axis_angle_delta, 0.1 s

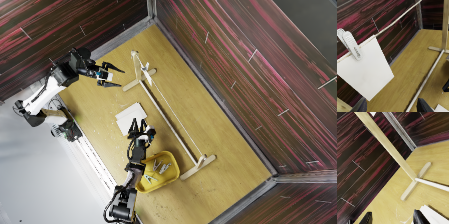R 320 52 189, 53 85 -1, 64 -41 -65, 44. L 351 205 414, 67 -68 -29, -74 -59 -32, 54. Camera 261 -276 1675, 13 19 -97, 82 -58 0

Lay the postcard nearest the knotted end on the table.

right position: 2.5 0.8 3.6; rotation: 0.03 -0.93 0.36 16.8; gripper: 4.4
left position: 1.1 0.1 1.1; rotation: 0.31 0.19 -0.93 3.2; gripper: 5.5
